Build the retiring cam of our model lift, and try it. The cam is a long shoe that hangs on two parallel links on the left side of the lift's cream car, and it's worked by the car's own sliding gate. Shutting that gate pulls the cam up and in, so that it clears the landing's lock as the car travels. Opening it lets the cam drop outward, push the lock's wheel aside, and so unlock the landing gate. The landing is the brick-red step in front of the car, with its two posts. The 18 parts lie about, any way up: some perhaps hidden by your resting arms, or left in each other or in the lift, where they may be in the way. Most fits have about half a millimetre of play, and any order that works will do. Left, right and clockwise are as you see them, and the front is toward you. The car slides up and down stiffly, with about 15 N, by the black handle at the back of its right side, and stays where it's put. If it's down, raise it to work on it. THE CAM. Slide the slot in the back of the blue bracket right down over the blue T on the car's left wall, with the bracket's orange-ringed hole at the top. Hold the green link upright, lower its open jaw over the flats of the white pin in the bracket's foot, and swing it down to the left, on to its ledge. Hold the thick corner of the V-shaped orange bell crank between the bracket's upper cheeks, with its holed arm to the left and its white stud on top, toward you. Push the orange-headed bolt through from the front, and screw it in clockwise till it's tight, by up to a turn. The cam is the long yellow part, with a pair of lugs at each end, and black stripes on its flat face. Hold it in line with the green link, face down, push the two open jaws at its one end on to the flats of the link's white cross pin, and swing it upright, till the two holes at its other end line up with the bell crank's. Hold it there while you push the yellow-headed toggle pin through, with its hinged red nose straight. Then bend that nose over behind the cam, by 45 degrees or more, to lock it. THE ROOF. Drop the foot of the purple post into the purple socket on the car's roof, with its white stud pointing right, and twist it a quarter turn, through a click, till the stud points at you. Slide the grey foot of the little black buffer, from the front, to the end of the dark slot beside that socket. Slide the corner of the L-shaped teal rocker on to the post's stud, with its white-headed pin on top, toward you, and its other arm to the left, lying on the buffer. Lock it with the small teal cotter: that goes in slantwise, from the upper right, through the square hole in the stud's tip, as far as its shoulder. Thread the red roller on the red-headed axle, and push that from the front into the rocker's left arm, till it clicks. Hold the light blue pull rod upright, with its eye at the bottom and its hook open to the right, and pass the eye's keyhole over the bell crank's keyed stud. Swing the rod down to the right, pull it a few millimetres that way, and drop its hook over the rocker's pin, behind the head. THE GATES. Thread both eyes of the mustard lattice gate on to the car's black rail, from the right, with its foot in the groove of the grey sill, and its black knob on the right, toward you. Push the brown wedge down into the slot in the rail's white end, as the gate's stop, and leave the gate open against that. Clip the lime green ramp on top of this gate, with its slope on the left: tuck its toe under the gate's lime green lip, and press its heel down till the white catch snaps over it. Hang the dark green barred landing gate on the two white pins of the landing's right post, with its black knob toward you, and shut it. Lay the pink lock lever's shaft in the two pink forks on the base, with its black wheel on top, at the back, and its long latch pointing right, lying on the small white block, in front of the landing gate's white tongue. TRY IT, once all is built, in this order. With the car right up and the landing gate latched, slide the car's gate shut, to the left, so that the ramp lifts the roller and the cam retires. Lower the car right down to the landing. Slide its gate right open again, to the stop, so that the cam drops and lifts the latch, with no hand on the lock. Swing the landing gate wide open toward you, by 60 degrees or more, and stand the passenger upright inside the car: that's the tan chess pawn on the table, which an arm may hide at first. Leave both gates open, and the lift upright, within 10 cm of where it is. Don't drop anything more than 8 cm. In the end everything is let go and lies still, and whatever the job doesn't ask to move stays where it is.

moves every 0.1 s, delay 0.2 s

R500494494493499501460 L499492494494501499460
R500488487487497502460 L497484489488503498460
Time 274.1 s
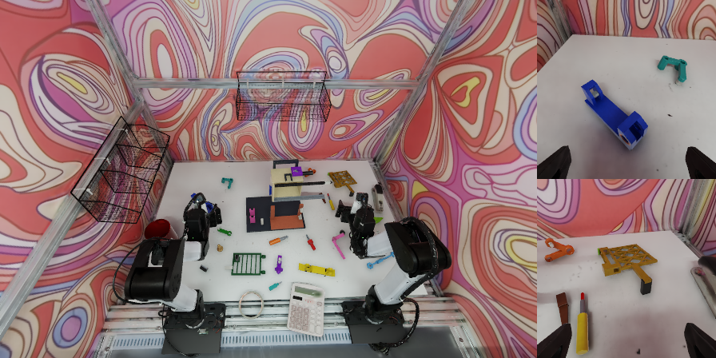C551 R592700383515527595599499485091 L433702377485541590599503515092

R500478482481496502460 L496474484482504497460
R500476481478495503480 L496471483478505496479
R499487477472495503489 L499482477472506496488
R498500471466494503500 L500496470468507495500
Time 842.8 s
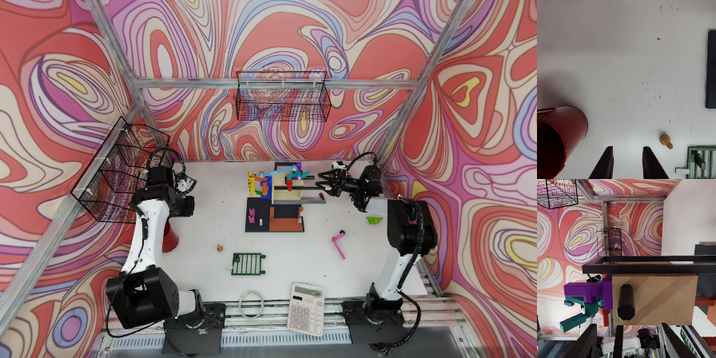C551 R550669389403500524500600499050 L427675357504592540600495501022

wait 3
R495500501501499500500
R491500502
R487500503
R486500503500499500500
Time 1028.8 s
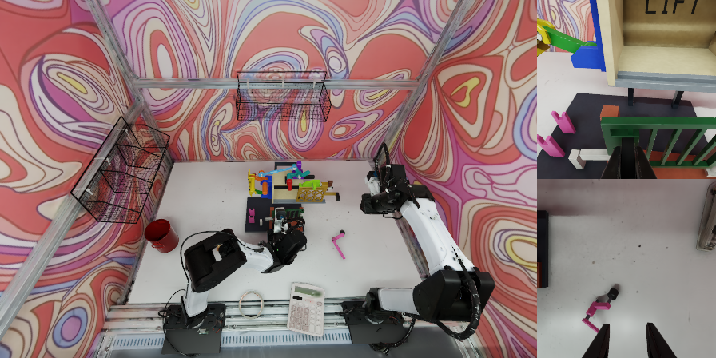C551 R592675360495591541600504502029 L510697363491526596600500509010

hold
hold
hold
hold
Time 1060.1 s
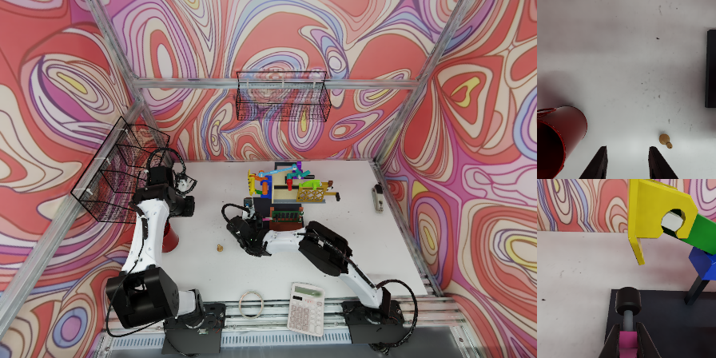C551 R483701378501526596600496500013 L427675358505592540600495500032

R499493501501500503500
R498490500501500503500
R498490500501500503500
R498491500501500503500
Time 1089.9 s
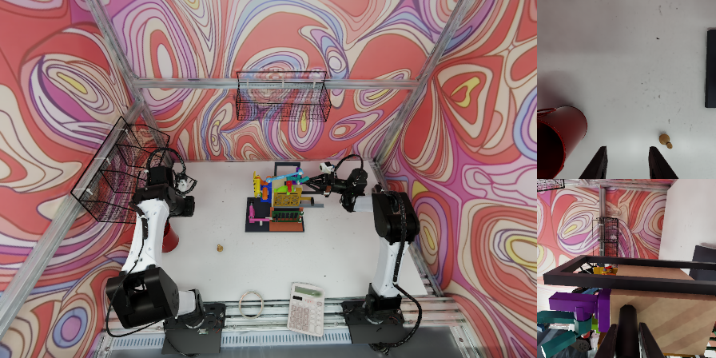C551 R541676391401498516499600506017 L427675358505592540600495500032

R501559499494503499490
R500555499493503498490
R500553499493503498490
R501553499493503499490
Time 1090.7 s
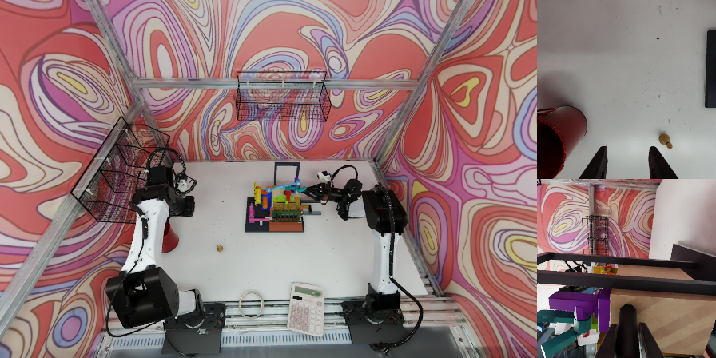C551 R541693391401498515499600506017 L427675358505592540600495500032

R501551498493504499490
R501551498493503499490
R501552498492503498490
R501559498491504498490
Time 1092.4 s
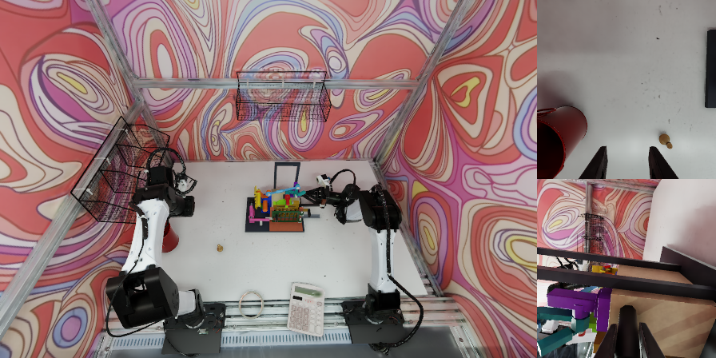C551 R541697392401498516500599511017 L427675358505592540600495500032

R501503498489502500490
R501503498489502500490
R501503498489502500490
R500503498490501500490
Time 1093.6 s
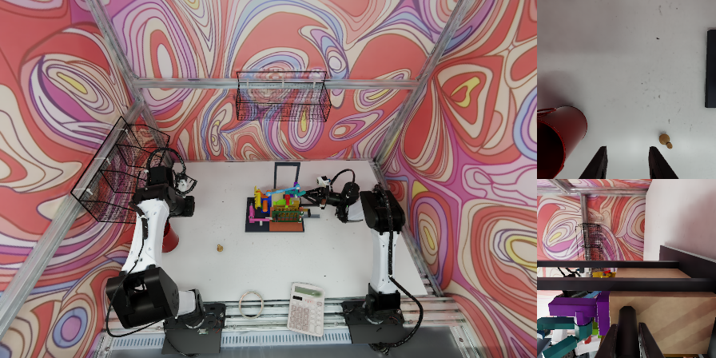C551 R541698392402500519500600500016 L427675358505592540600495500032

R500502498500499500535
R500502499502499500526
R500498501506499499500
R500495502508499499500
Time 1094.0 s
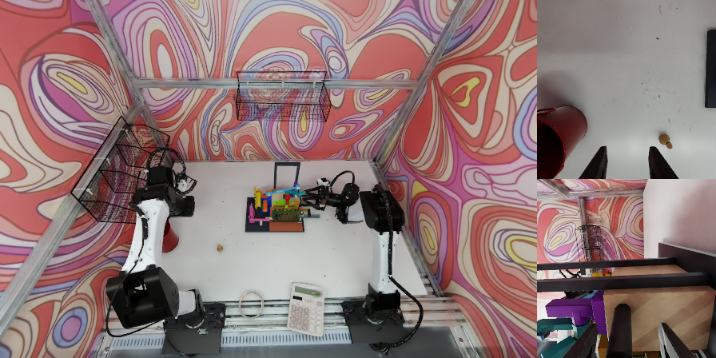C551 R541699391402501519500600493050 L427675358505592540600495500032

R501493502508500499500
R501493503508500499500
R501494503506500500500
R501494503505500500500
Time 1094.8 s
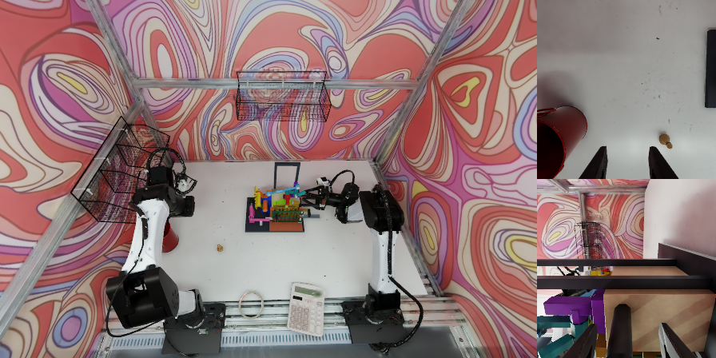C551 R541699391402500518500600500050 L427675358505592540600495500032

R505499499
R511499498
R514499497500503500500
R517499497500506500500
R515499496499508500500
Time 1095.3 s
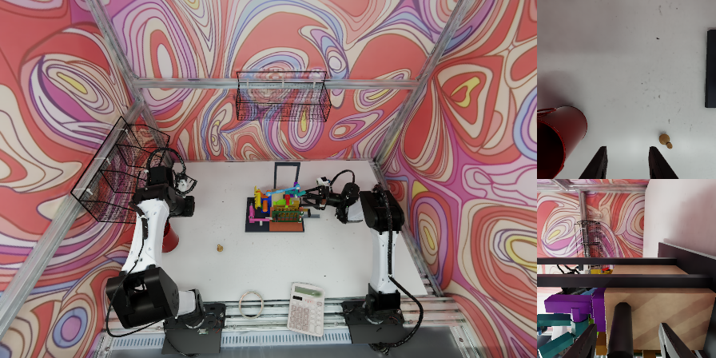C551 R542699391402500518500600500050 L427675358505592540600495500032

R509495496500506500500
R507490498502506500500
R508487500504507500500
R511489500503509501500
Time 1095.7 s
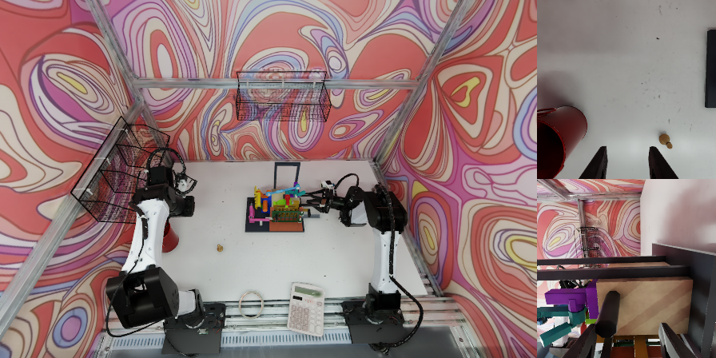C551 R546701389403501523501600497050 L427675358505592540600495500032

R512490500503509501500
R511490500502509501500
R507489501502506501500
R504488501502505500500
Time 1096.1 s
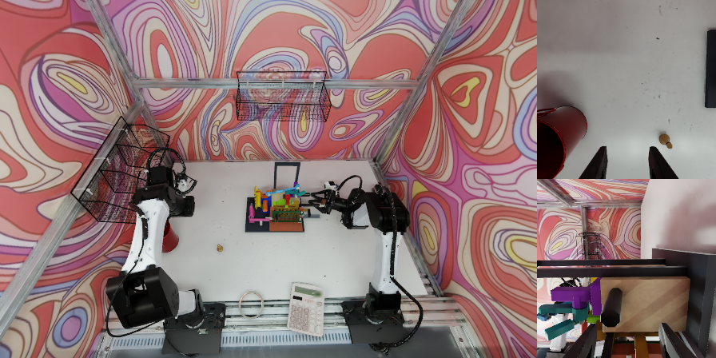C551 R549701389404501529501600498050 L427675358505592540600495500032

R502488501501503500500
R502489500
R502492500
R502494500
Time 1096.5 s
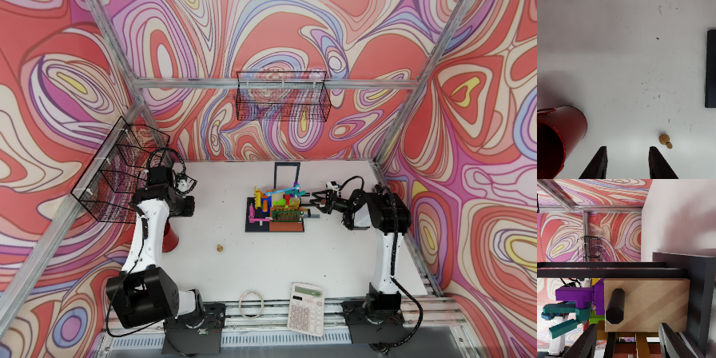C551 R549700389405501531501600500050 L427675358505592540600495500032

R502496500
R501497500
hold
hold
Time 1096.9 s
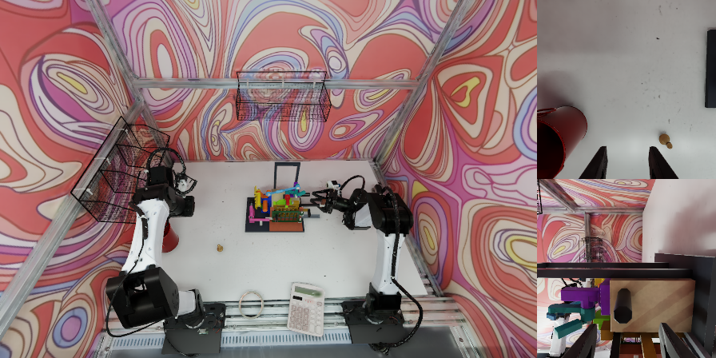C551 R550698389405501532501600500050 L427675358505592540600495500032

hold
hold
hold
R510497500501501500480
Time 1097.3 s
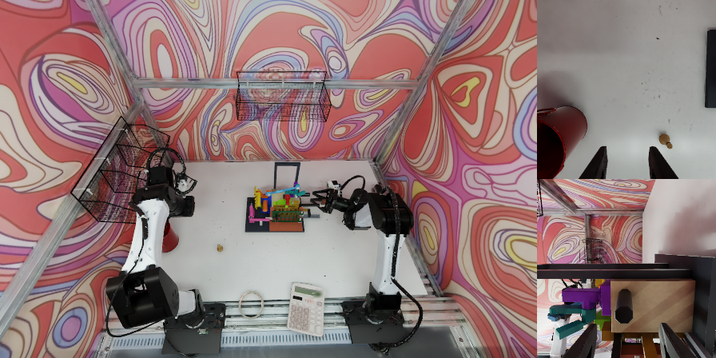C551 R550698389405501533501600499050 L427675358505592540600495500032

R520495501502502500480
R527483502505507499489
R528472502507510497500
R527461499510513495500
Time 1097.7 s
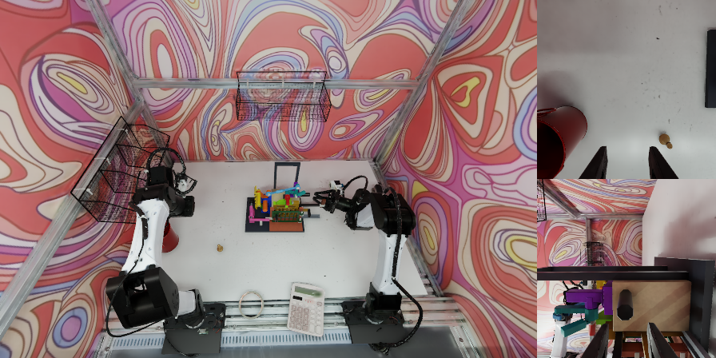C551 R555697390407501537501600500030 L427675358505592540600495500032

R528457501512516494500
R530462498511519493500
R532469498509521492500
R530474494508522491500
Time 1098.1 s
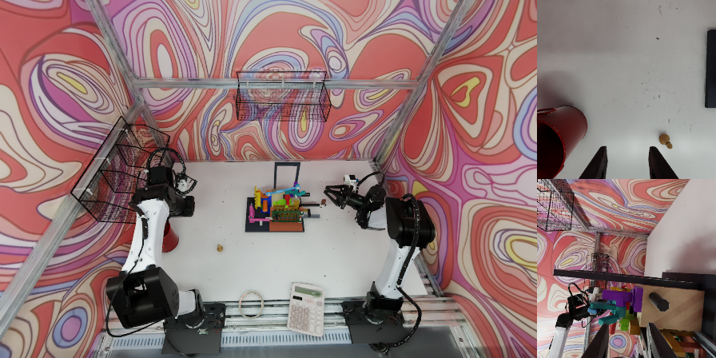C551 R563683389413499549506599511030 L427675358505592540600495500032

R527476493508522490500
R523482490507522489500
R521487490506522489500
R517493488505522488500
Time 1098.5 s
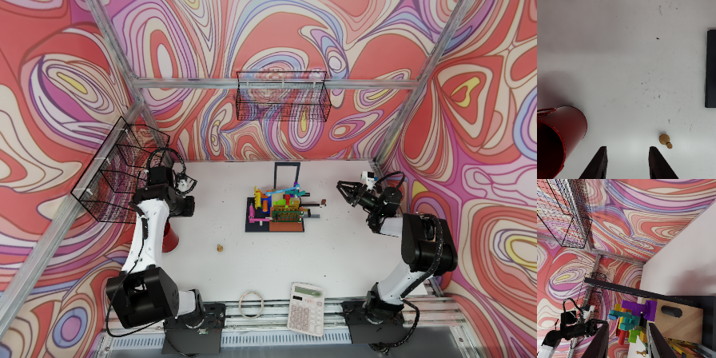C551 R573670385427500569520595522030 L427675358505592540600495500032

R514497487505522486500
R509503485504522484500
R505506484504521483500
R497514483502519481500
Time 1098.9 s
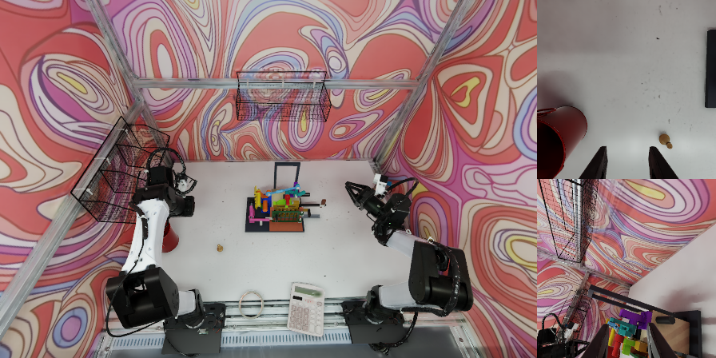C551 R578664378445501583538589524030 L427675358505592540600495500032

R496519483501518479500
R494525484499516477500
R494528484498515475500
R494532485497513474500
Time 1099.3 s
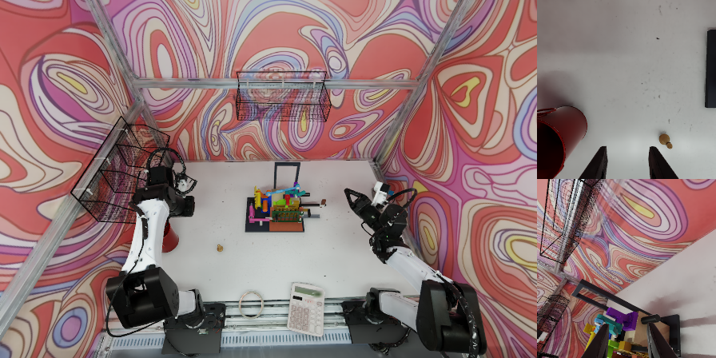C551 R574666370458506591558578522030 L427675358505592540600495500032

R494535485496511473500
R495537486494509472500
R494536487493508472500
R494536489493506472500
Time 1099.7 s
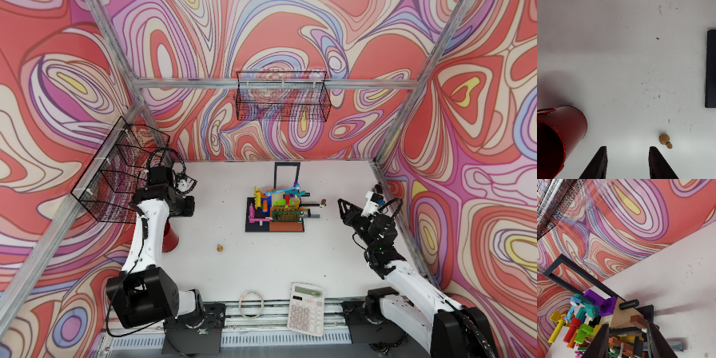C551 R569674364468516593577561516030 L427675358505592540600495500032

R493536490492505472500
R493538492490505472500
R490537494489505473500
R485538499488506473500
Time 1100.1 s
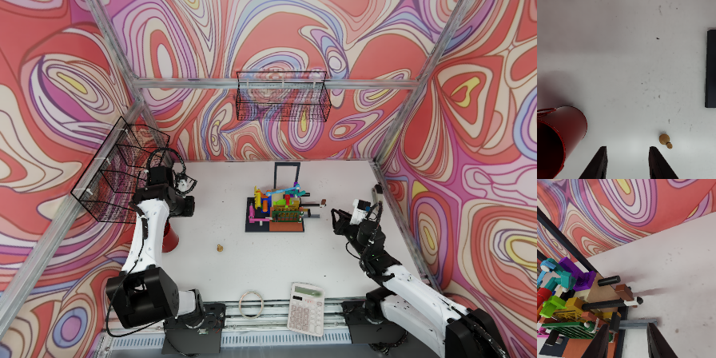C551 R564682359475528593591539513030 L427675358505592540600495500032

R481534503488507474500
R476524508492508478500
R478516510496509483500
R485510508499509489500
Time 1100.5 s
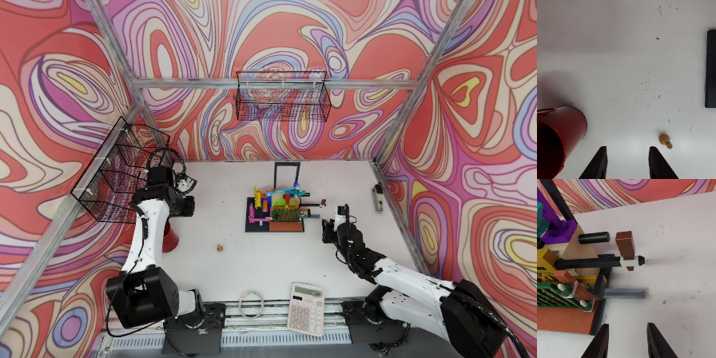C551 R557696357486547587599513509030 L427675358505592540600495500032

R488507508500509493500
R487505509501508496500
R486504509501506497500
R487502510501505499500
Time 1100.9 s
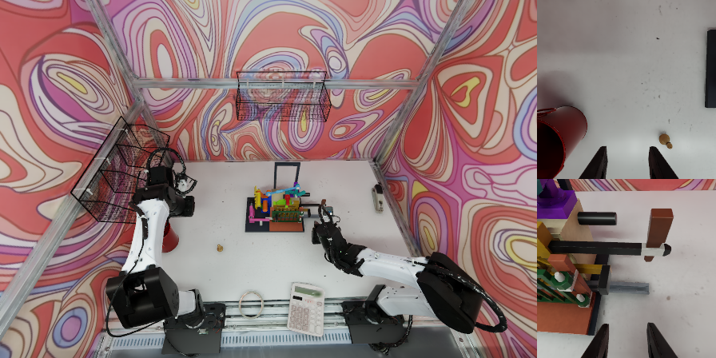C551 R552700359496550586600500504030 L427675358505592540600495500032

R489499510501504501500
R488498511501503503500
R487500510501503503500
R487501509501502502500
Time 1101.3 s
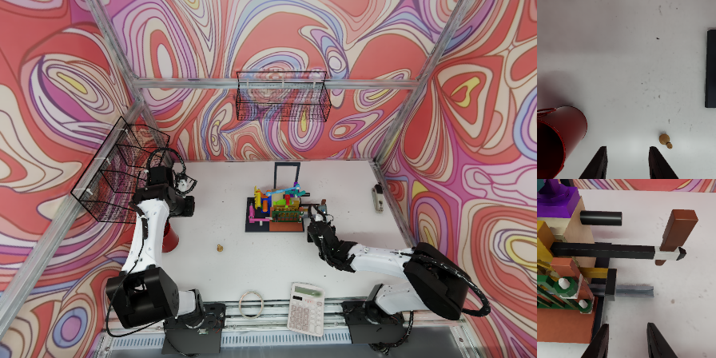C551 R549700361500550587600497502030 L427675358505592540600495500032

R487501510501502502500
R487499509501502503500
R489498508502502503500
R491498506502502503500
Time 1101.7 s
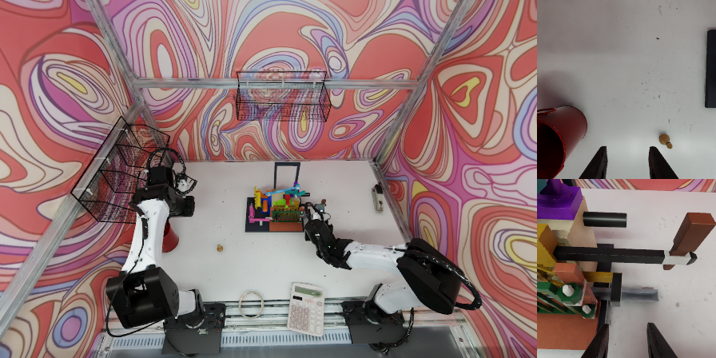C551 R548701362501551586600496502030 L427675358505592540600495500032

R492499504501502503500
R492500504501501503500
R492500504501501503500
R494500504
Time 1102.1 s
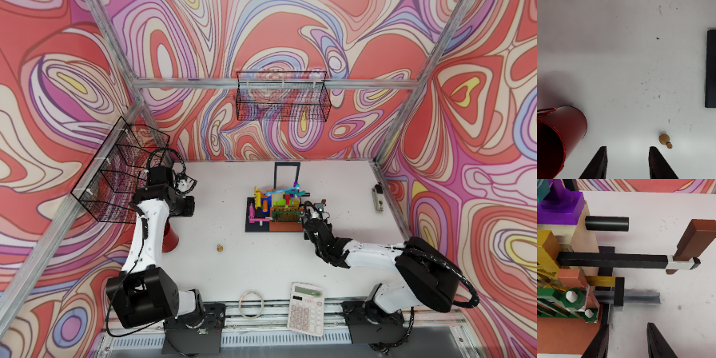C551 R547701363501550586600497501030 L427675358505592540600495500032

R496499503
R498498502
R499499501
hold
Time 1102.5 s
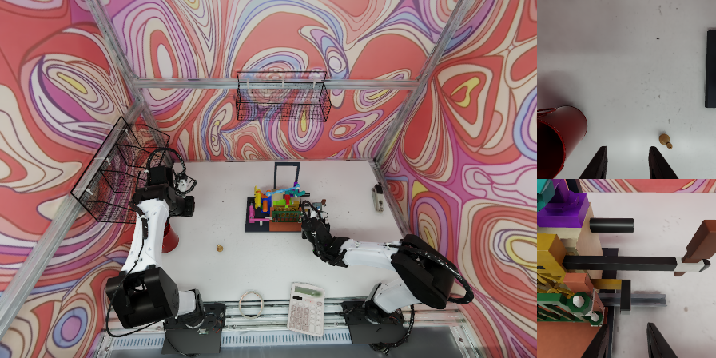C551 R546701364500550587600499500030 L427675358505592540600495500032

hold
hold
R500504506
R500507512
R500507512
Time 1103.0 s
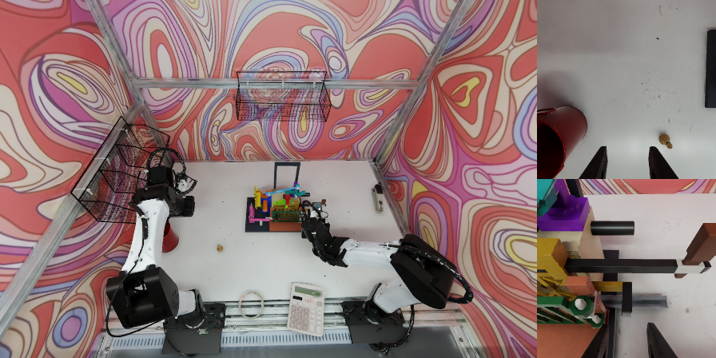C551 R545701364500549587600500500030 L427675358505592540600495500032

R500505512
R499503512
R498503512
R498504510
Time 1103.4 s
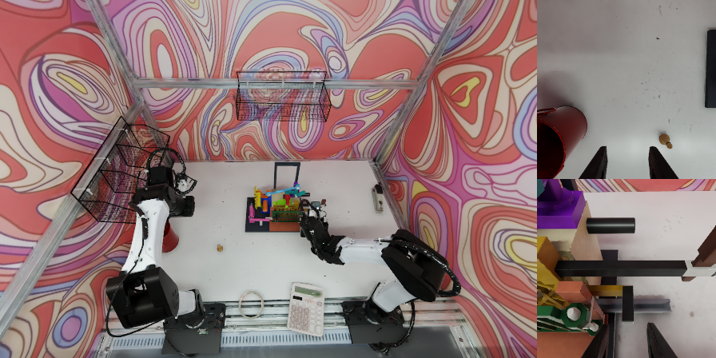C551 R545703367501549587600500499030 L427675358505592540600495500032

R499504509
R499504509
R499504510
R499504509
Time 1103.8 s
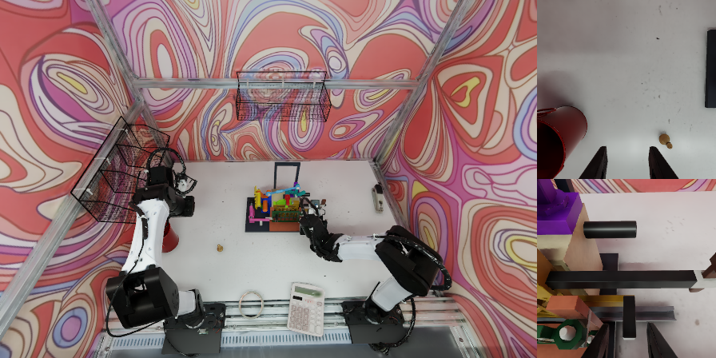C551 R545705370501549587600500498030 L427675358505592540600495500032

R499503507
R499502504
R499501502
R499501502
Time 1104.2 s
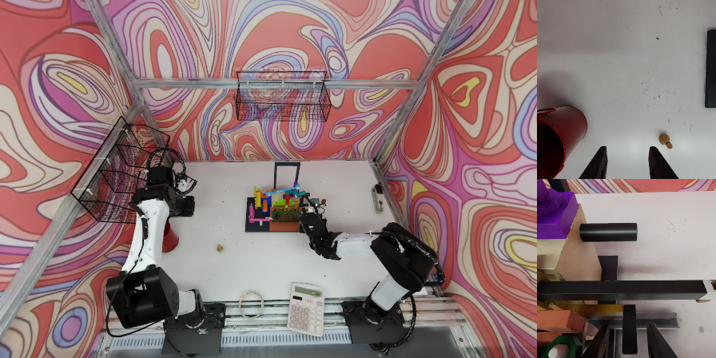C551 R545706372501549587600500499030 L427675358505592540600495500032

R500501502
R500501501
hold
hold
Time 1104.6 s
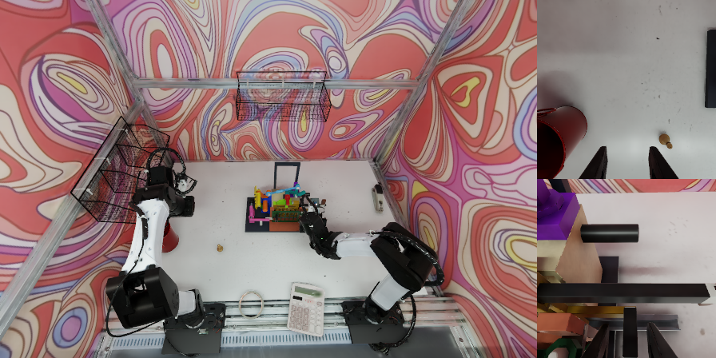C551 R545706372500549587600500500030 L427675358505592540600495500032

hold
R506501500500500500487
R513500500500500500487
R520500499500500499493
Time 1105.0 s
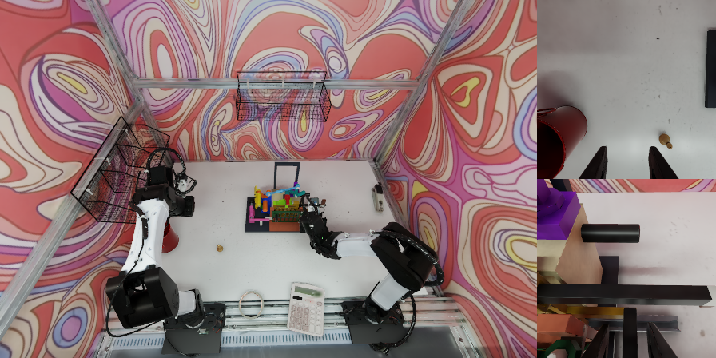C551 R545706373499550587600499501024 L427675358505592540600495500032

R524501496
R525500495
R526499495
R526499495
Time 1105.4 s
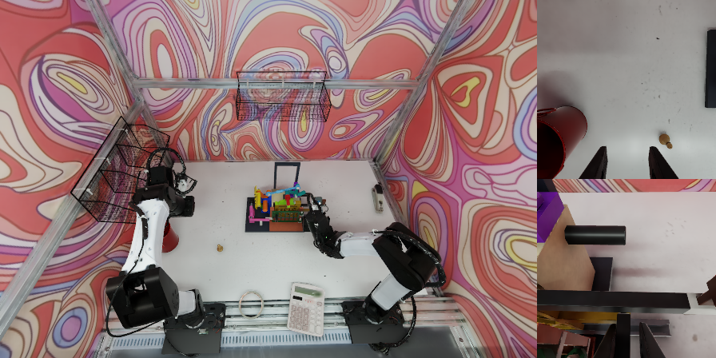C551 R550706374499550587600500501017 L427675358505592540600495500032

R523498495
R523497495
R522497495
R521496496
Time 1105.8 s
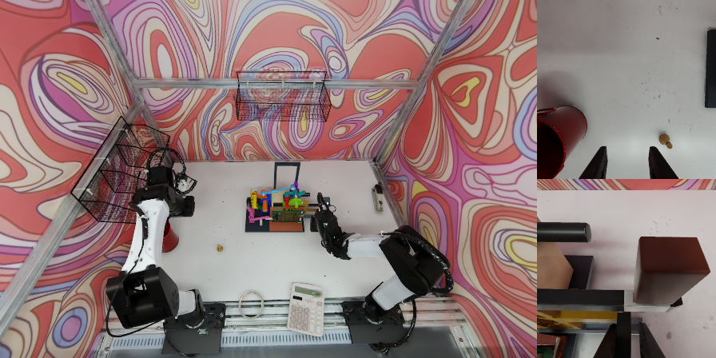C551 R557707373500551586600499500017 L427675358505592540600495500032

R520496496
R514496496
R512497495
R510497495
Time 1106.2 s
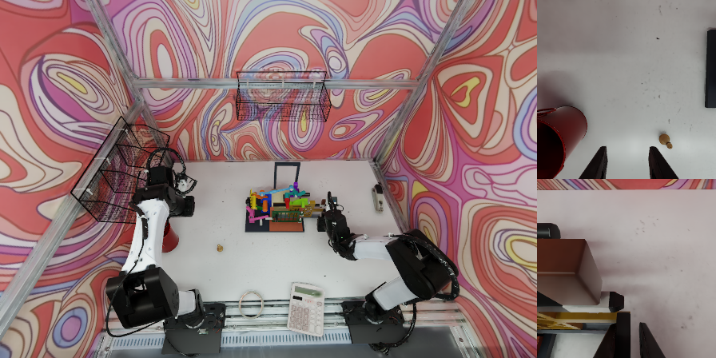C551 R564706374501551586600499500017 L427675358505592540600495500032

R512497495
R510497495
R509498495
R510498495
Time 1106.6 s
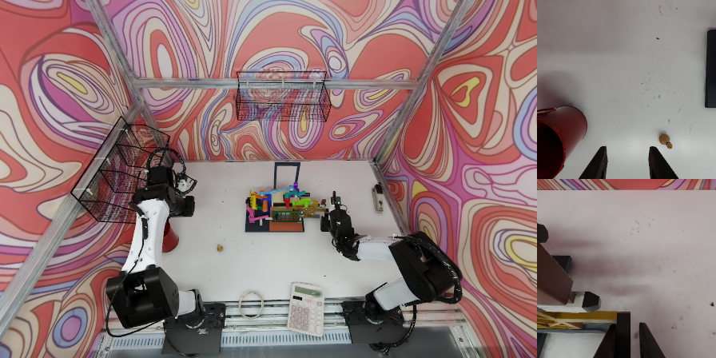C551 R567706374500551586600499501017 L427675358505592540600495500032

R512498495
R510498495
R506498494
R503498494
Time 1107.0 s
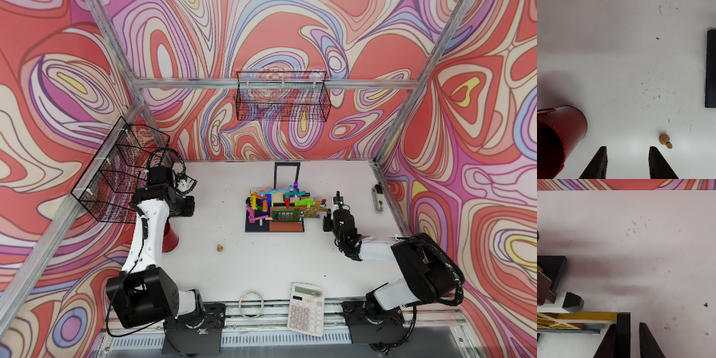C551 R569706374499551586600499501017 L427675358505592540600495500032

R503498494
R503498495
R503499495
R503499496
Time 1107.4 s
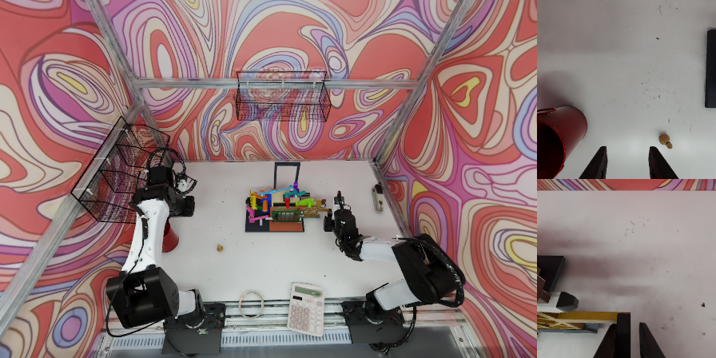C551 R569706373499550586600499501017 L427675358505592540600495500032

R502499498
R502500499
R502500499
R502501499
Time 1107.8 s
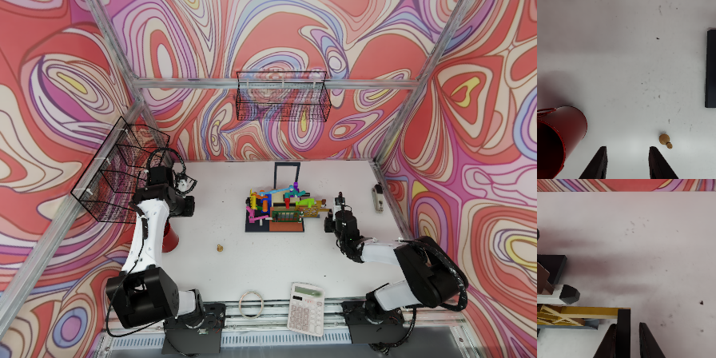C551 R569705372499550587600500502017 L427675358505592540600495500032

R502501499
R502501500
R502501500
hold
R502501500
hold
hold
R499501500
R497501500
R497501500
R498501500
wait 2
R500497493500502499509
R500494488500501500509
R499491484500500500505
R496493487
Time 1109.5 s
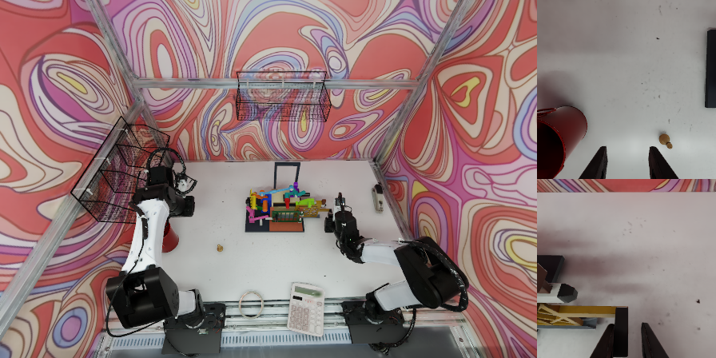C551 R570705371502550587600498499026 L427675358505592540600495500032

R496497489
R496500489
R496500488
R496499487
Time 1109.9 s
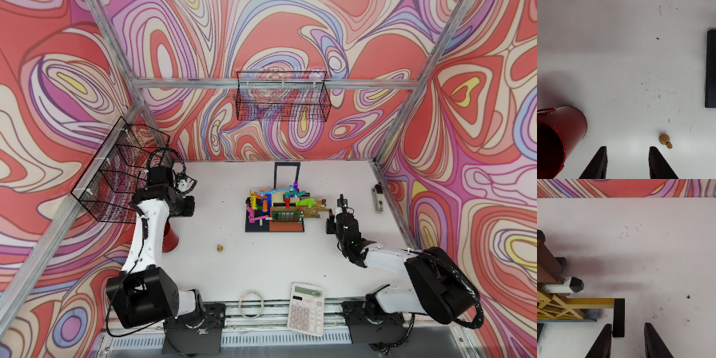C551 R570702368503548588600498498026 L427675358505592540600495500032

R495499488498498502500
R493498488499497502500
R493499491499497502500
R493501493499497502500
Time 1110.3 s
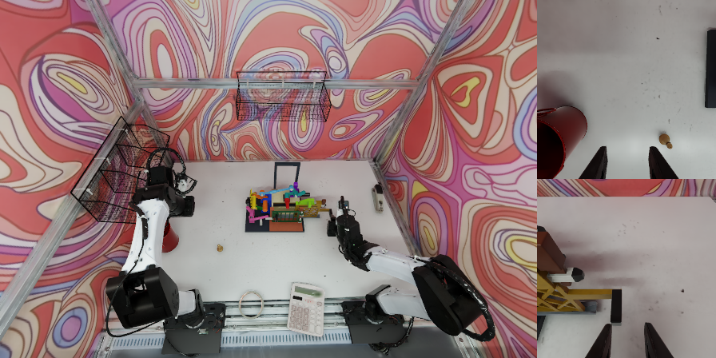C551 R571700366504548588600498497026 L427675358505592540600495500032

R494503496498497502500
R493502496499496502500
R493501497499496502500
R493501498499496502500
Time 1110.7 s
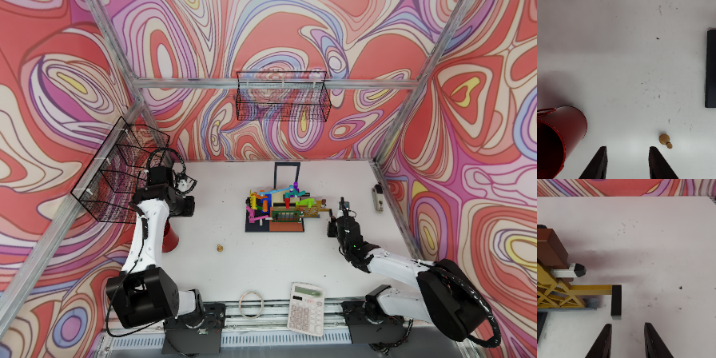C551 R571700365504549587600497497026 L427675358505592540600495500032

R492500498499496502500
R493501499499497502500
R495500499
R497500500
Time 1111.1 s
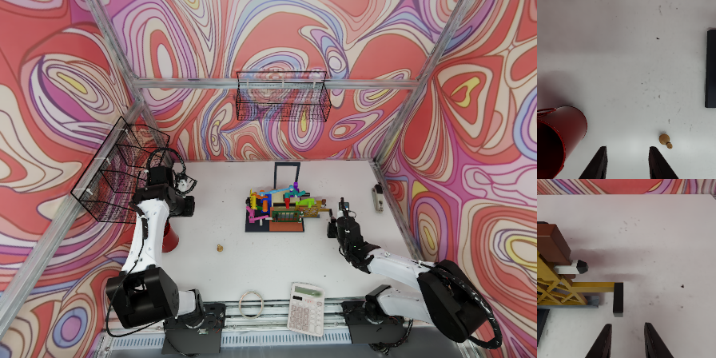C551 R570701364502549587600498499026 L427675358505592540600495500032

hold
hold
hold
hold
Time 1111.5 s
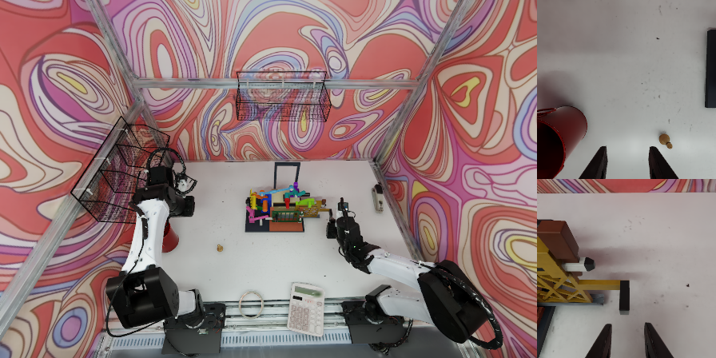C551 R569701364501550587600499500026 L427675358505592540600495500032

R495499493500499500500
R489499486499498501500
R478498480498496501500
R473500478496496501500
R477502481495498500500
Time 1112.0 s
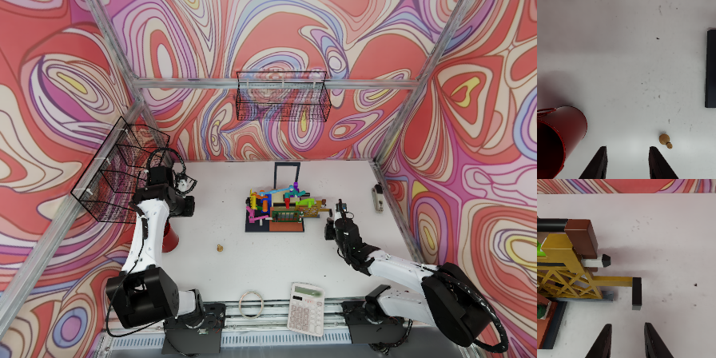C551 R564699361495549587600502505026 L427675358505592540600495500032

R477498483494499499500
R475490485495499500500
R470486483495498500500
R483490488496500499500
